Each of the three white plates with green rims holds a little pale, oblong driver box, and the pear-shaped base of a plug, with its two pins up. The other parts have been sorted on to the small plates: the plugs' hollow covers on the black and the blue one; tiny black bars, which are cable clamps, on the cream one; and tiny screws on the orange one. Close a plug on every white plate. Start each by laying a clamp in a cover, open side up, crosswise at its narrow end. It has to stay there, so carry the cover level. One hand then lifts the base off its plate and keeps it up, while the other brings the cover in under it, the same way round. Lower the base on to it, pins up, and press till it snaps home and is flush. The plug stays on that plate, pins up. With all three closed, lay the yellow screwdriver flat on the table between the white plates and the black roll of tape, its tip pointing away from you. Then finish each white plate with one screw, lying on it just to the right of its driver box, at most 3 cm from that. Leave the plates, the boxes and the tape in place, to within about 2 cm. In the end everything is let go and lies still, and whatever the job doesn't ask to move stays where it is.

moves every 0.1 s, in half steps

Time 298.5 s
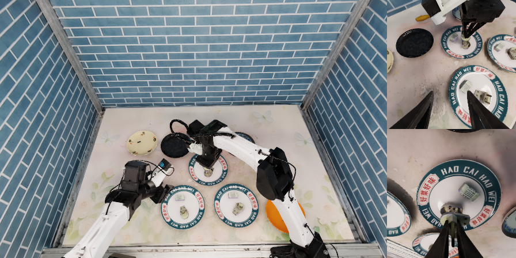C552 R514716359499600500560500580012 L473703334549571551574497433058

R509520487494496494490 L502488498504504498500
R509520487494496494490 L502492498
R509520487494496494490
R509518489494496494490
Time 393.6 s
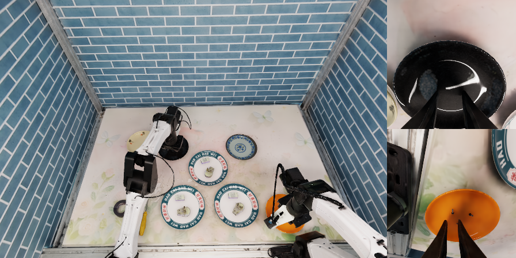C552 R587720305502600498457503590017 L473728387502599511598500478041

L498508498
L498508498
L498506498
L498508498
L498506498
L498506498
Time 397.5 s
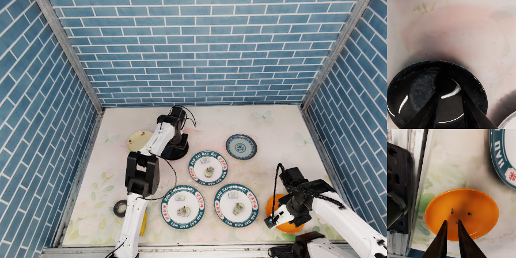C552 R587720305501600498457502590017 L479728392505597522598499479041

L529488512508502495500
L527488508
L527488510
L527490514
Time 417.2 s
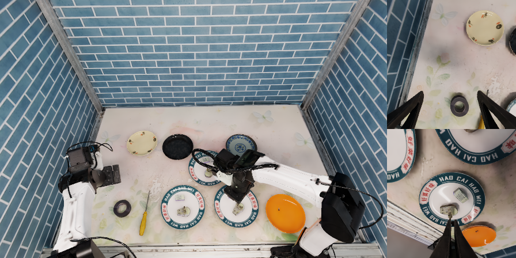C552 R539709322501600498565501576004 L413696337489587548597500523093

R352512516498432496496
R352518514498430496496
R356520515498430496496
R361522513498432496496
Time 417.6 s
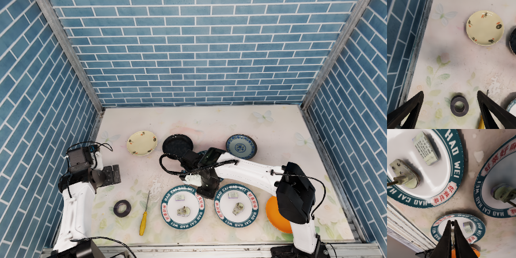C552 R510714327502600498532501595004 L413696337489587548597500523093

R383528511500442498496
R405532508502452500496
R446536502502468498496
R466536499502480500496
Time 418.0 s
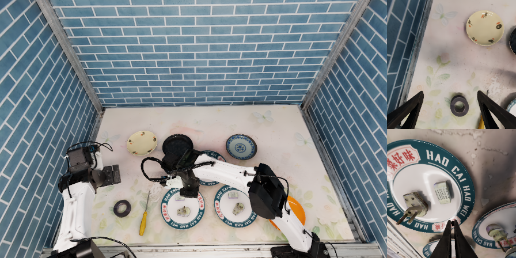C552 R495720329501600499511501599004 L413696337489587548597500523093

R482534495502488498496
R482532495502492500496
R489534491500494498496
R493534489500496496496
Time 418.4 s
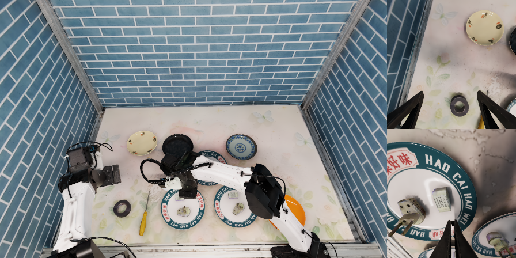C552 R494723330500600499508501600004 L413696337489587548597500523093

R497530488498496494496
R497524488498496494496
R497518488
R497514490
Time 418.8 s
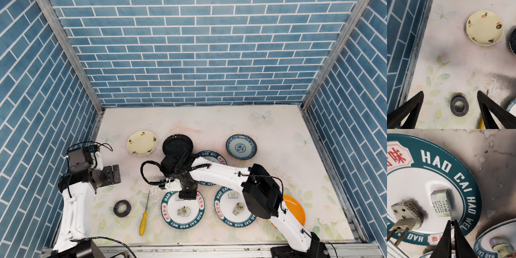C552 R494725329501600499508501600004 L413696337489587548597500523093

R497510490
R495508490
R497508490
R497508492
R498502496
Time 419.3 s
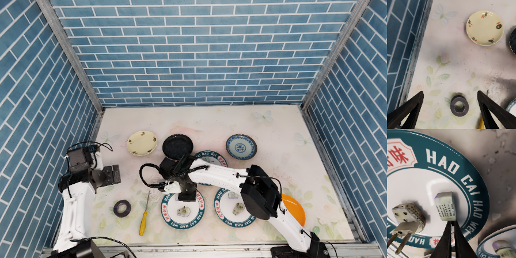C552 R493726328502600498507502600004 L413696337489587548597500523093

hold
R500496504
R500496504
hold
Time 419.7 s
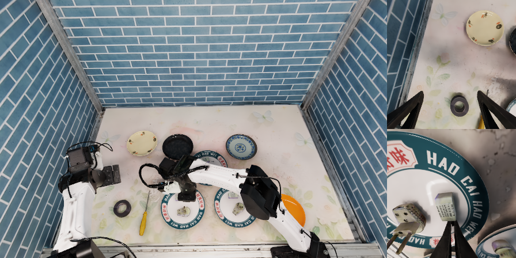C552 R493726328502600499506501600004 L413696337489587548597500523093

hold
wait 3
R500500502500500502514
R500500500500500502506
hold
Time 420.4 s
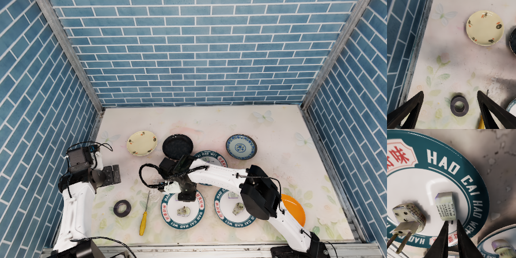C552 R493726328503600499506501600012 L413696337489587548597500523093

hold
hold
hold
hold
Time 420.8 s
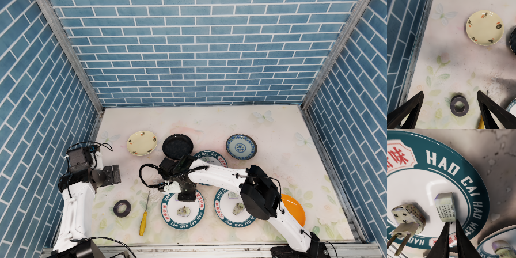C552 R493727328502600499506501600010 L413696337489587548597500523093

hold
R500496500
R504490496500500498500
R508484495498500496500
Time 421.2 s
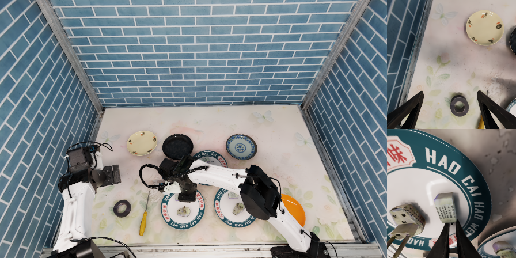C552 R493727328503600499506501600010 L413696337489587548597500523093

R513466493496500494500
R517448491496502494500
R512418497500504498500
R512400499502508500500
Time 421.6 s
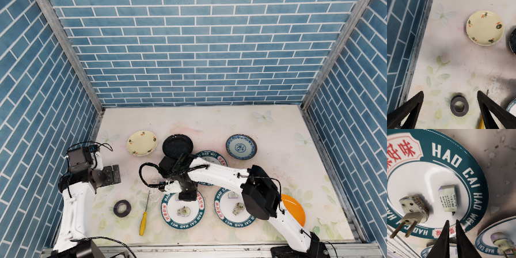C552 R495722327506600497506503600010 L413696337489587548597500523093

R534392501504526506507
R556390502507544513507
R605412492507568511500
R635434493505586510500
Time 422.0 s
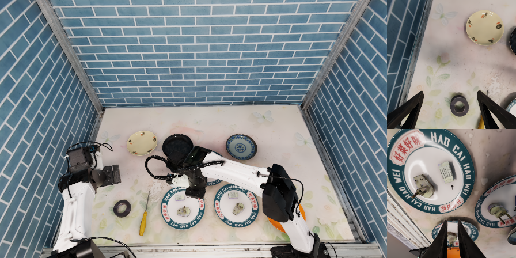C552 R506709325503600498525501597016 L413696337489587548597500523093

R653458490504598506500
R653470490504604504500
R647478490504606506500
R645482488506606506500
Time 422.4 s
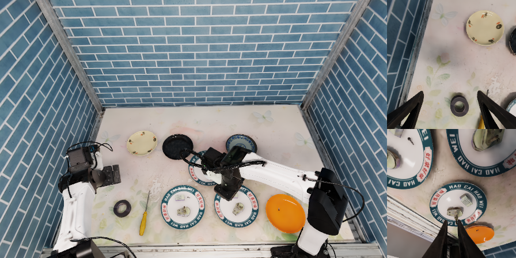C552 R534706322503600497568500573016 L413696337489587548597500523093

R643494489506604506500
R641506491507602507500
R639526493506600506500
R639538493506598504500
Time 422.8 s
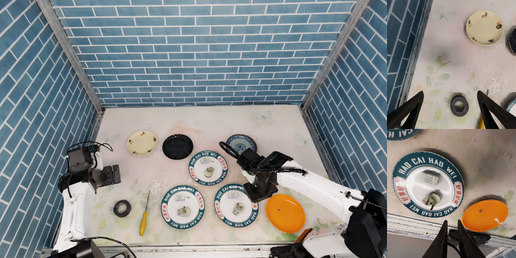C552 R557707320501600498593499536016 L413696337489587548597500523093

R633544495506592504500
R627546498508586503500
R598544500508566503500
R574544502508550503500
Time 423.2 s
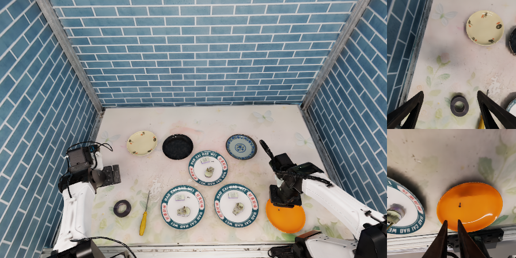C552 R582716317500600498599499485016 L413696337489587548597500523093

R538534503504528500500
R516524501502514500500
R504510506504506500500
R502504504
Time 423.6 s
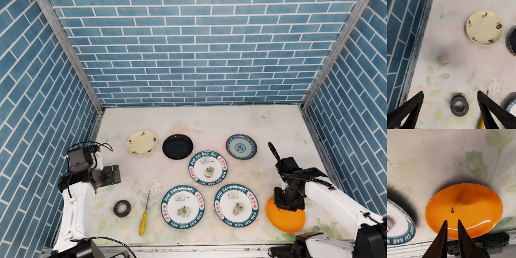C552 R585720316500600498598500478016 L413696337489587548597500523093

R502500504
R502498504
R502498504
hold
hold
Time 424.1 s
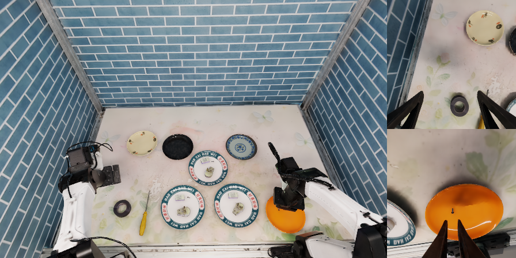C552 R585721316500600498597500478016 L413696337489587548597500523093

R502502506
R499508508504502500500
R498518506
R498528502
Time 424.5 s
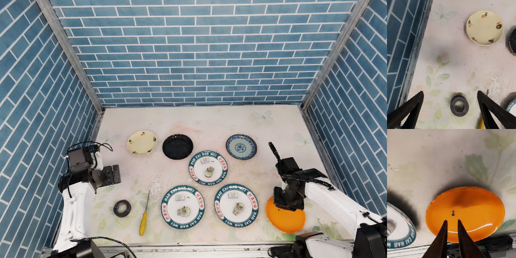C552 R585722317500600500597500476016 L413696337489587548597500523093

R500530498
R498530498500502500500
R498524500
R498522500
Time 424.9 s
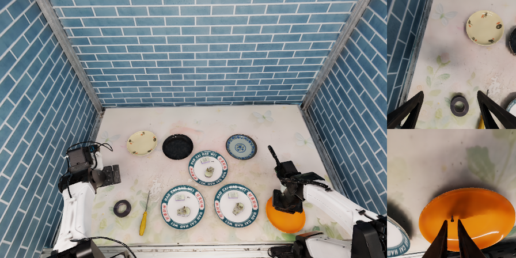C552 R585726316500600500597500475016 L413696337489587548597500523093

R500516498498500498500
R500512496
R500508496
R500506496
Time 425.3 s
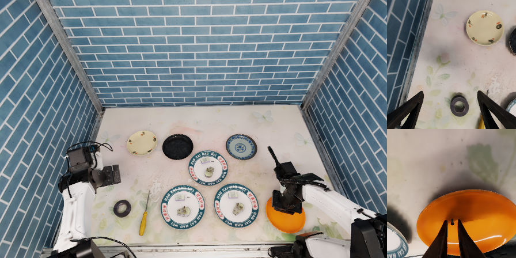C552 R585727316500600500597500474016 L413696337489587548597500523093

R500506496
R500504496
R500504496
hold
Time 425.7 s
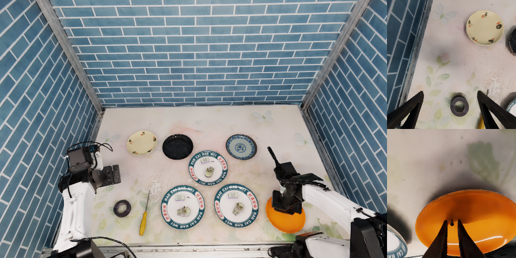C552 R585728316500600499597500474016 L413696337489587548597500523093

hold
hold
hold
R500500498498498500484
R500500498498498500484
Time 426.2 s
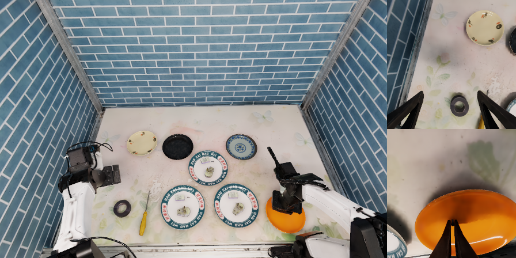C552 R585728316500600499597500474005 L413696337489587548597500523093

R500500498498498500495
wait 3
R501496492496500500496
R503490484492500499496
R503472482492500499496
R504454480490498499496
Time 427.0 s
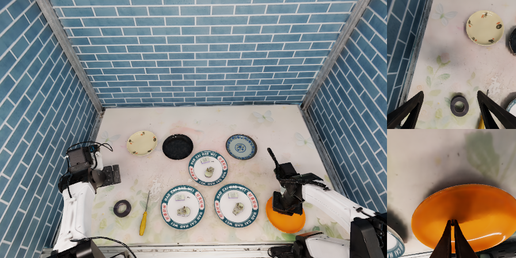C552 R585727313501600495597498474004 L413696337489587548597500523093

R481436507498490500496
R459424531506482502496
R419436556510464503496
R390454567508452503496
